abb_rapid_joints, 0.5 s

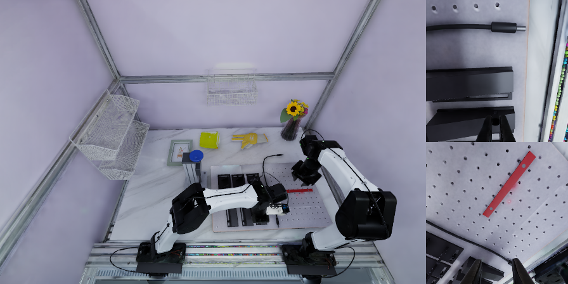R joints -1 89 74 -75 -1 49, 267 -305 147, -1 1 -100, -77 -64 0, 29. L joints -70 120 96 -56 2 19, 139 -116 77, 1 -18 -98, -100 0 -1, 8. Camera -117 64 879, 65 3 -76, 2 -100 -3
T_ROB_R: MoveAbsJ [-1.2,88.7,74.0,-75.2,-0.8,48.8], vmax, fine, tool0;
T_ROB_R: g_MoveTo 29.0;
T_ROB_L: MoveAbsJ [-70.3,120.0,96.3,-56.4,2.4,19.3], vmax, fine, tool0;
T_ROB_L: g_MoveTo 8.4;

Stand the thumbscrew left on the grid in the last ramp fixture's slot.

T_ROB_R: g_MoveTo 30.1;
T_ROB_L: MoveAbsJ [-70.4,120.9,95.9,-56.8,2.9,19.2], vmax, fine, tool0;
T_ROB_L: g_MoveTo 0.0;
